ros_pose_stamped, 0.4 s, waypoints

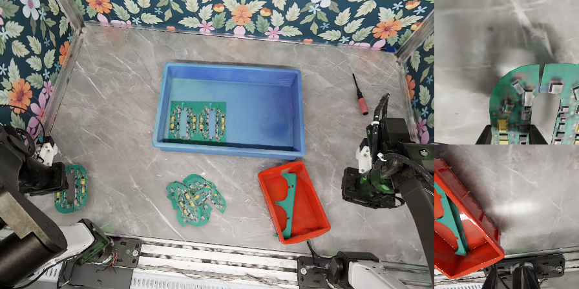R 170 -293 153, -1 0 -100, -16 -99 0, 18. L 143 447 48, -2 -2 -100, 28 -96 1, 32. Camera -10 16 824, 38 2 -92, 10 -99 2
right_pose: {position: {x: 0.1702, y: -0.2926, z: 0.1533}, orientation: {x: -0.997, y: 0.081, z: 0.005, w: 0.001}}
right_gripper: {position: 0.0175}
left_pose: {position: {x: 0.1431, y: 0.4472, z: 0.0479}, orientation: {x: 0.990, y: 0.143, z: -0.009, w: 0.007}}
left_gripper: {position: 0.0321}

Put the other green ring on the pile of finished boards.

right_pose: {position: {x: 0.1700, y: -0.2926, z: 0.1532}, orientation: {x: -0.997, y: 0.081, z: 0.005, w: 0.000}}
right_gripper: {position: 0.0182}
left_pose: {position: {x: 0.1650, y: 0.3167, z: 0.0648}, orientation: {x: 0.956, y: 0.270, z: -0.053, w: -0.105}}
left_gripper: {position: 0.0220}
